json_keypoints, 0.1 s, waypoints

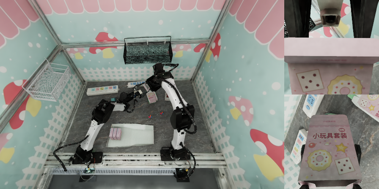R 434 -142 244, 42 42 -81, -61 -52 -59, 44. L 468 -120 192, 36 -86 36, -60 -51 -62, 65. Camera -152 -93 922, 60 0 -80, -3 -100 -2
{"right": {"points": [383.6, -192.2, 341.2, 453.6, -125.2, 263.4, 414.1, -159.0, 225.5]}, "left": {"points": [425.0, -16.6, 149.1, 443.0, -141.4, 166.3, 493.7, -98.1, 218.6]}}

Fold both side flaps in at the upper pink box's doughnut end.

{"right": {"points": [377.1, -190.9, 343.5, 444.0, -124.9, 262.4, 403.7, -158.7, 226.5]}, "left": {"points": [425.1, -17.1, 147.9, 444.6, -140.5, 167.7, 492.0, -99.2, 217.2]}}
